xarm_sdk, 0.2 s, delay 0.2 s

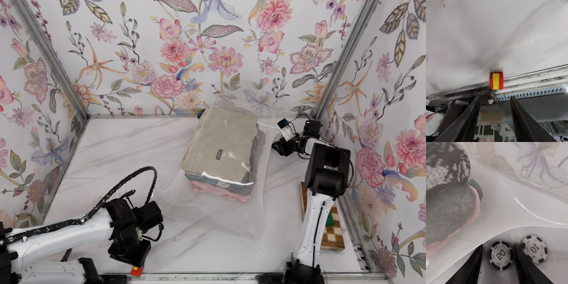R 568 -356 15, 62 46 -64, 59 -81 -2, 53. L 64 180 68, -20 7 -98, -28 -96 -1, 51. Camera -133 -67 876, 64 0 -77, 0 -100 -1
right.set_servo_cartesian([568.1, -356.5, 15.2, -178.1, -50.4, 34.5])
right.set_gripper_position(468)
left.set_servo_cartesian([64.3, 180.3, 67.5, -179.4, 12.2, -16.2])
left.set_gripper_position(446)

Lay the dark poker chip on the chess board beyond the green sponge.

right.set_servo_cartesian([567.0, -360.5, 11.0, -178.9, -49.2, 33.9])
right.set_gripper_position(261)
left.set_servo_cartesian([64.4, 180.2, 67.7, -179.4, 12.2, -16.2])
left.set_gripper_position(441)
